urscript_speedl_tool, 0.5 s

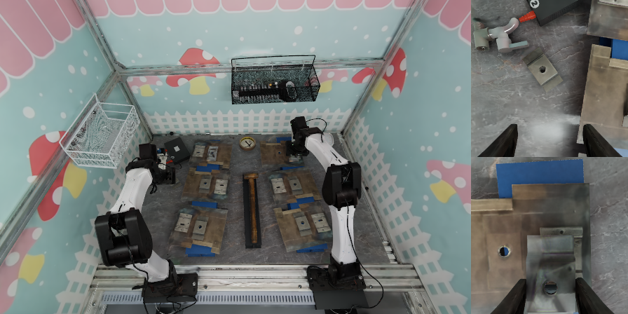R 269 812 642, 3 92 39, 100 -2 -3, 48. L -320 766 471, -1 91 41, 100 0 4, 67. Camera 906, -2 80 61, 100 2 0

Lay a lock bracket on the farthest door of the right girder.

speedl(in_tool([0.006, -0.002, 0.004, 0.01, 0.01, -0.01]), a=5) # right
rq_move(139) # right
speedl(in_tool([0.000, 0.000, 0.000, 0.00, 0.00, 0.00]), a=5) # left
rq_move(74) # left
